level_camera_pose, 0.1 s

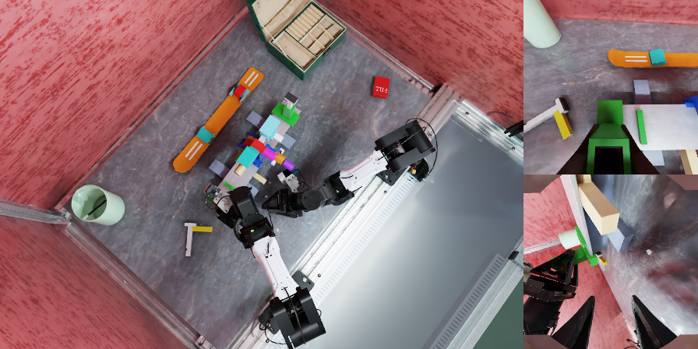R 29 1258 155, -89 44 -14, 46 87 -17, 47. L -120 1224 175, -57 70 43, 59 -1 80, 26. Camera 1323, 0 98 20, 100 0 0
R507815289411544486546587483047 L470806294443570543559499580026

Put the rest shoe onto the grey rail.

L471806295442570543559499581000
